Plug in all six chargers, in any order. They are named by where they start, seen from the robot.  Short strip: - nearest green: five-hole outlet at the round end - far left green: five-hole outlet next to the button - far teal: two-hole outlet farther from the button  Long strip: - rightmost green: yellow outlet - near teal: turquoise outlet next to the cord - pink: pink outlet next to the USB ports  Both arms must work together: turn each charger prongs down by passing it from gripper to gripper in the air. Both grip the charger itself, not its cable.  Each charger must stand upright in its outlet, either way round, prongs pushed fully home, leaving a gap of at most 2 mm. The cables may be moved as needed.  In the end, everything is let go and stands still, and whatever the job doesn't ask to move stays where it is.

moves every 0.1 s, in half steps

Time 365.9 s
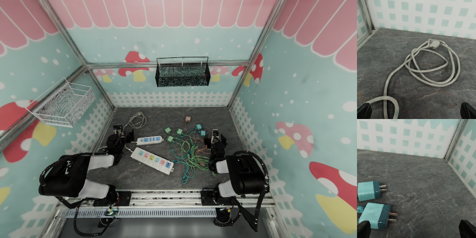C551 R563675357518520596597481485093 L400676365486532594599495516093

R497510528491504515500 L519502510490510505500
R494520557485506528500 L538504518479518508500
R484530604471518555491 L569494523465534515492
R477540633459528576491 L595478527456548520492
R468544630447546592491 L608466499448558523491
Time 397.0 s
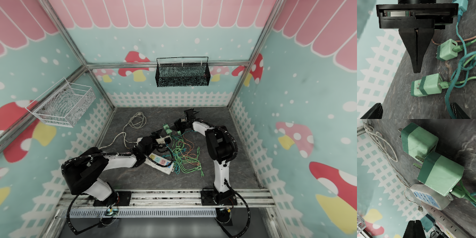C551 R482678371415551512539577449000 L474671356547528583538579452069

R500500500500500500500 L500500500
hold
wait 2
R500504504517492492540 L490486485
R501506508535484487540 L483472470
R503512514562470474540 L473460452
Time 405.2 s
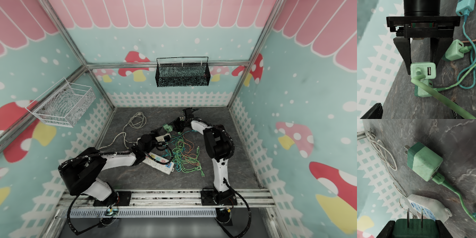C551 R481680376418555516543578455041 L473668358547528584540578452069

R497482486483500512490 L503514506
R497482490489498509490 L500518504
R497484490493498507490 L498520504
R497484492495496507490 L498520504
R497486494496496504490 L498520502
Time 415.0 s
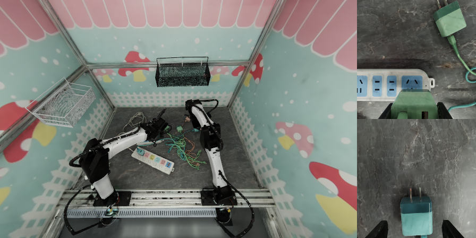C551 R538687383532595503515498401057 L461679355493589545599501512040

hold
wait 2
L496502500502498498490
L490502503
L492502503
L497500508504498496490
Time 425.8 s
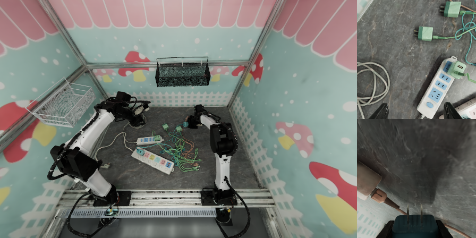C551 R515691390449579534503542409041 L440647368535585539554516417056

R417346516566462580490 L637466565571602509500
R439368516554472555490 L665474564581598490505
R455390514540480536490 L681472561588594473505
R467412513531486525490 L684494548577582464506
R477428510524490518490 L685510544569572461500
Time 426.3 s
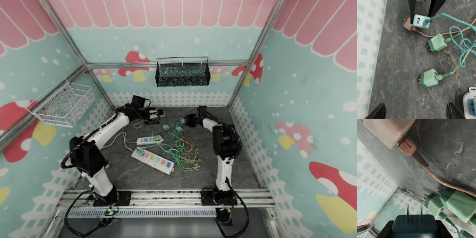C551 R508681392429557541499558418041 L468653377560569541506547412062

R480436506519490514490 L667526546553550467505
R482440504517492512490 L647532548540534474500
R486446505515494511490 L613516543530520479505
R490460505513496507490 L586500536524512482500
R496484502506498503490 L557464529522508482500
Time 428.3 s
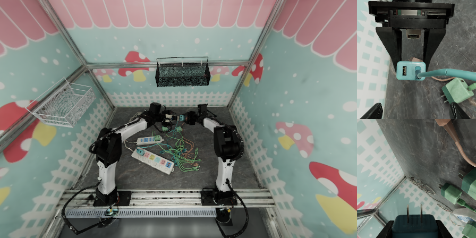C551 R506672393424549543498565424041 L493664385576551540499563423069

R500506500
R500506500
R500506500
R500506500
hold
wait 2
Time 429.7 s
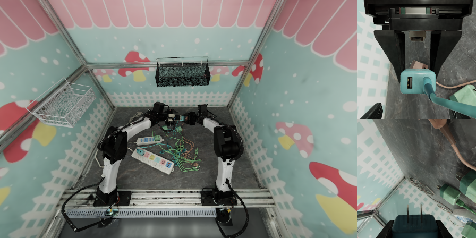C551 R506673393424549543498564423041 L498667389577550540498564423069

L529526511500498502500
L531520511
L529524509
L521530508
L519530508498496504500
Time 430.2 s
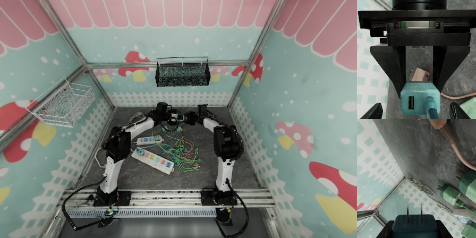C551 R506673393424549543498564423041 L503667390577549540497565424069

L517528506498496504500
L521524506498496504500
L520526502496496504500
L514526503496496504500
L506530503494496505500
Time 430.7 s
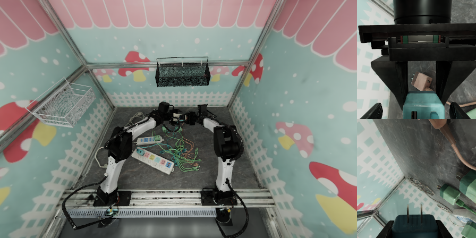C551 R506673393424549543498564423041 L506666390578548540497566425069

L500532504494496505500
L500534504494496505500
L500534504495496507500
L500534504495496507500
L500530502494496505500
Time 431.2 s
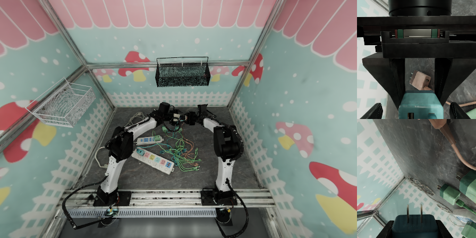C551 R506673393425549543498564423041 L506669391577550540497565424069

L500518500
L502506498
L502504498
L502504496
L502504496
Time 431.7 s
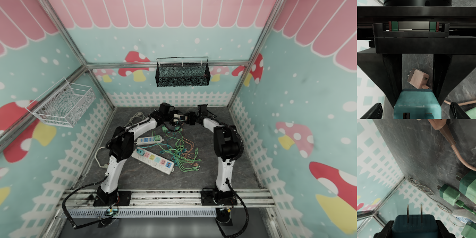C551 R506673393425550543498564423040 L506670391576551541498564424069

L502504496
L502504496
L502504498
L500504498
L502504498
L500504498
L500504498
L502504498
L500502498
L500504498
L500504498
L500502498
hold
L500504498500502500460
L500502498500502500460
L502500498500500500460
L502500500502500500461
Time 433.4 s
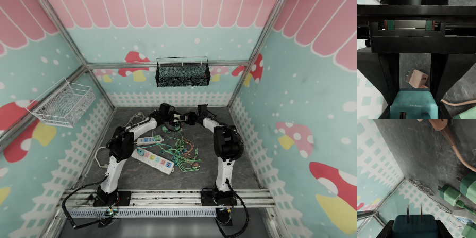C551 R506673393425549543498564424040 L506670391576551541498564423040

L500500500502500500461
L500500500502500500461
hold
hold
hold
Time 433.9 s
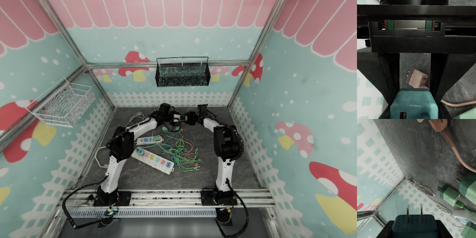C551 R506674393425550543499565424040 L506670391576551541498564423040

hold
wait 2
R500498500498500502518
R500498500498500502518
R500498498498500502516
L500490502
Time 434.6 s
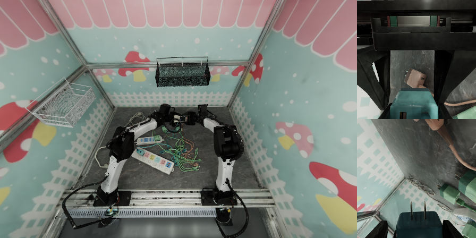C551 R506673393424549543497563422057 L506672390576551540497564424040

L498490504
L498490504
L498490504
L498490504
R521484492 L498490504
R543472484 L500490502
R561452470513490485500 L500490504
R579432462521486470500 L500488504
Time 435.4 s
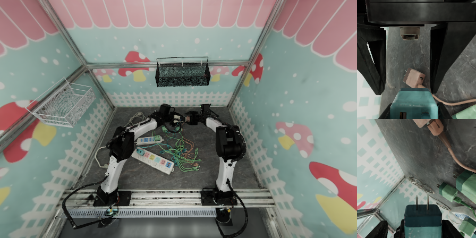C551 R512671392425550543500565424057 L506672390575552540497564423040

R530442481538466440500 L474486505494496503490
R474458505552448417500 L448486503489492507490
R445490511550444413500 L403482495477486516490
R442538500534450418500 L364468489470482521490
R465584489516460422500 L337452474466480523490
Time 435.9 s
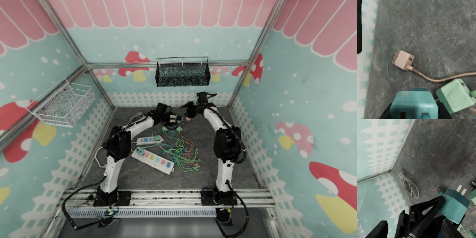C551 R505656395433561543545579458057 L494674389568564536497552415040

R482588496513466426500 L329450454462480524490
R482566498517466430500 L336462428458482524490
R478546496523462431500 L344480407452484525490
R469538491524460433500 L352492386446486523490
R469540491522460434500 L355494376444486524490
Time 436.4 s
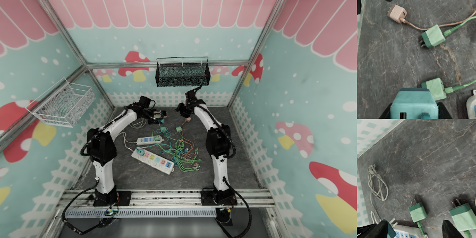C551 R496661396448575540578561486057 L464665380554579528505531405040

R475548488520460434500 L362498363444486520490
R480552484518460434500 L369500352443486518490
R482552480515458432500 L403538367449490513490
R482548480517458432500 L433576388459492510490
R484552479516458436500 L466592423471498507490
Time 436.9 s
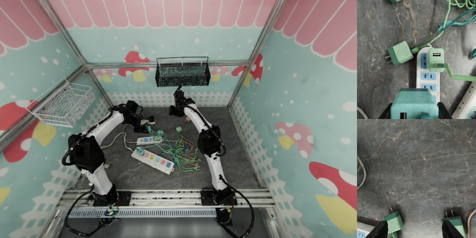C551 R487664395462583541592533519057 L445670359545589509513503401040

R490560477512462439500 L485588451482500504490
R494566480510464441500 L496550484
R494566482510464441500 L503532494
R505564485508476455500 L504520496
R513560491503486468500 L503520492
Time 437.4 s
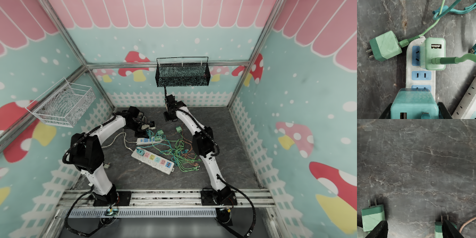C551 R481672391474588540590507543057 L444677358545589508514502401040

R522560494500496478500 L503520486
R522552500500502484500 L502520482492502503490
R518534502503504488500 L500522478492502503490
R517514504503504490500 L498522478490502503490
R515502505505504491500 L498520478490502501490
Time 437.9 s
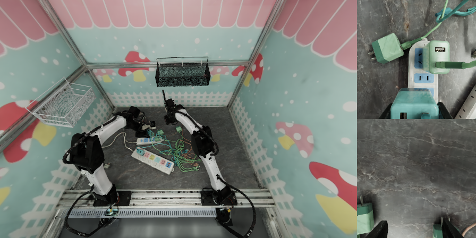C551 R482679390477590538590504544057 L445678358545589509514503401040

R514502503503504492500 L498518478490502501490
R516502500503504492500 L498518480492502501490
R516504500501504490500 L498514482492502501490
R514504499501502492500 L499508488
R512500497501502494500 L499502494
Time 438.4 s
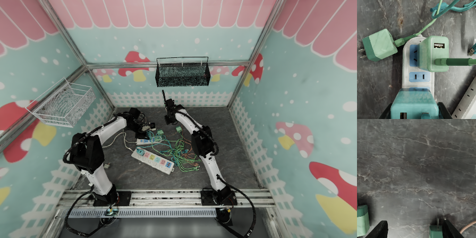C551 R483680391480589540590500543057 L444680356544590506514500401040

R508502495 L500502496
R504498496
R500488498
R498486498
R496488498
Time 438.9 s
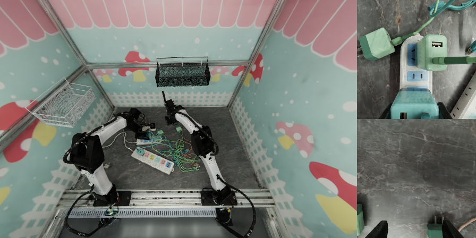C551 R484681391482590540590499543057 L444680355544590505514499401040

R498488498
R498492498
R498498498 L502496502
L502496502
R498504498 L502496502
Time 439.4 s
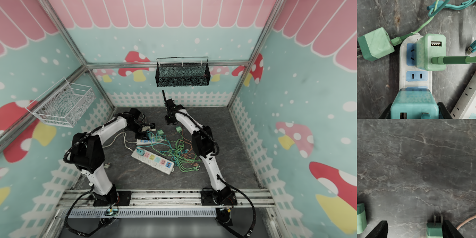C551 R484679391482589541590499543057 L444681355544590504513498401040

R498504498 L502496502
R498504498 L502496502
R498504498 L502496502
R498504498 L502496502
L500496502
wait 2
L510498499
L518498498498498500490
L522498496
L522500498
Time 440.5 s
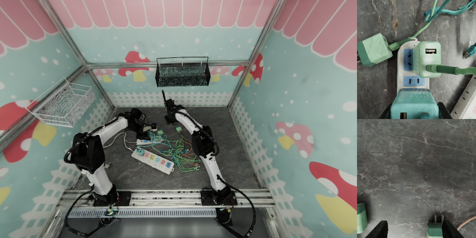C551 R484679391482589541590499543057 L447680354544590504513498401040

L518504502
L515504505
L515506507
L513506507
L511506507
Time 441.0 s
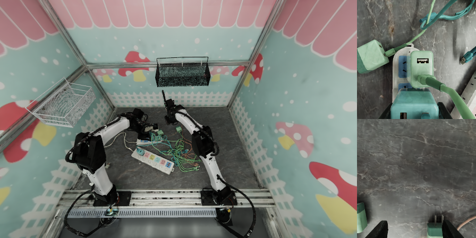C551 R484679391482589541590499543057 L449681354544590502513496401040

L509506509
L505506510
L503506508
L503506508
L503506508
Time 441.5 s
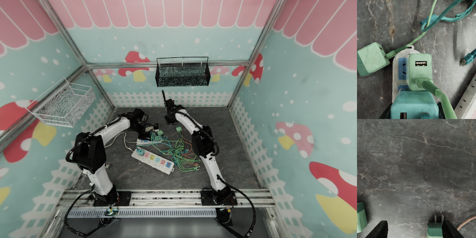C551 R484679391482589541590499543057 L450681354544590503513496401040

L503506508
L503504506
L500504504
hold
hold
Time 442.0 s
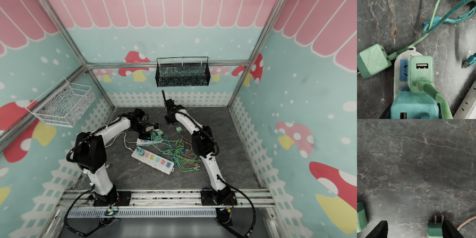C551 R484679391482589541590499543057 L450681355545589504514497401040

hold
hold
hold
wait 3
L498504502
L499504506
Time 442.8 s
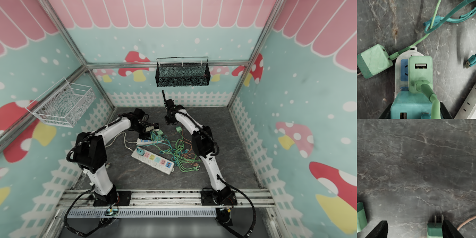C551 R484679391482589541590499543057 L450682355544590504514497401040

L499506506
L499502506
L497502506
L497504506
L497506506
L499508506
L497508506
L497508506
L497508506
L497508506
L499508506
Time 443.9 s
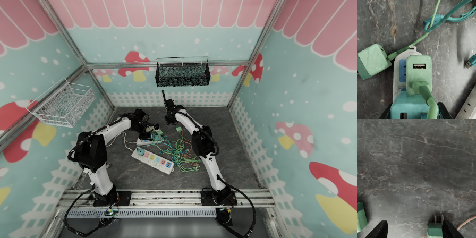C551 R484679391482589541590499543057 L451682355544590503514497401040

L499508506
L496508504
L496506498
L498506498
L500506498
L500502498
L500496498
L500494500
L498494502
L498494504
L498494504
L500494504
L500494504
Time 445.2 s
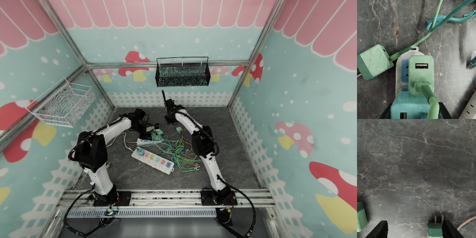C551 R484679391482589541590499543057 L451683356544590504514497401040

L500494504
L500494502
L500494500
L500494500
L500494500
L500494500
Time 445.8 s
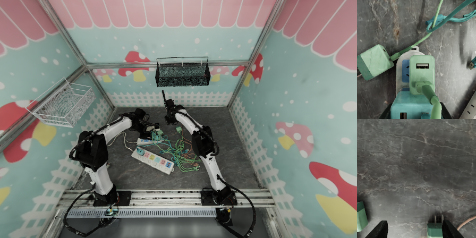C551 R484679391482589541590499543057 L451682356544590503514497401040

L500494500
L500496500
L500496500
L500496500
L500496500
L500496500
L500496500
L500496498
L500496498
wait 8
L500496502
L500498502
L500500504
L500502504
L500504504
L500506504
L500508504
L500512504
L500514504
L500516504
L500516504
L500516504
L500516504
L500516504
L500516504
L500516502
L500514500
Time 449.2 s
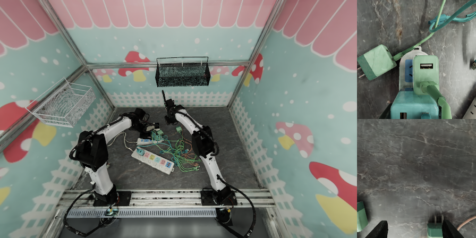C551 R484679391482589541590499543057 L451682357544590505514499401040

L500514498
L500512498
L500512496
L500512496
L500512496
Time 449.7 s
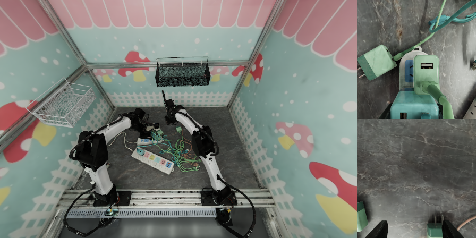C551 R484679391482589541590499543057 L451683357545589505514498401040

L502512496
L502512496
L500512496
L499510494
L499510494
L501510492
L499510492
L499510492
L499510490
L499510490
L499512490
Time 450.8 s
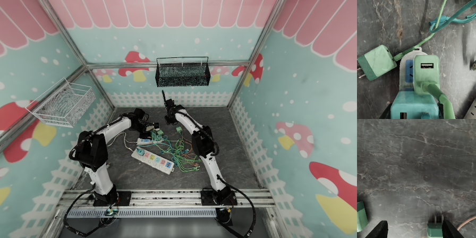C551 R484679391482589541590499543057 L451683357546589505514498401040

L499512490
L499512490
L499512490
L499512490
L499512490
L499512490
L499512490
L499512490
L499512490
L497504492496498504490
L498498496497494506490
L497492494497496506490
L497488494497496506490
L497488492497496506490
L497488492497496506490
L497490492497496506490
L497492492497496506490
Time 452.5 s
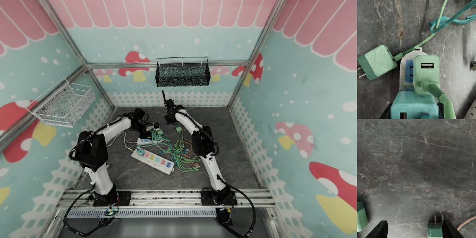C551 R484679391482589541590499543057 L451683357546589505515498401040

L497492492497496506490
L497492492499498506490
L497492492499498506490
L497492492499498506490
L497492494
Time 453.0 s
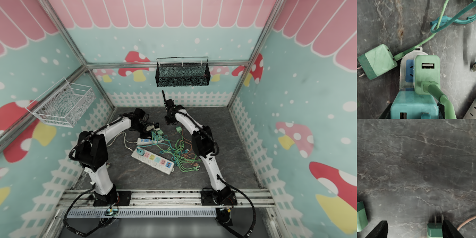C551 R484679391482589541590499543057 L451682357544589505516498401040

L497492494
L497492494
L498492496
L498492496
L500492500
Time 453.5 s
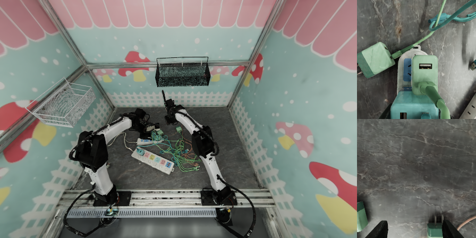C551 R484679391482589541590499543057 L451683356542590505517497401040

L500490502
L500490502
L500492502
L500492504
L503494506
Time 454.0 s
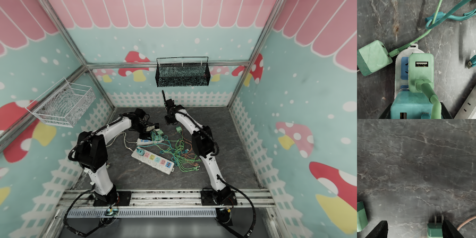C551 R484679391482589541590499543057 L450682355542591503517496401040

L503496508
L505496508
L505496508
L505496508
L505496508
L505496506
L504496504
L502498504
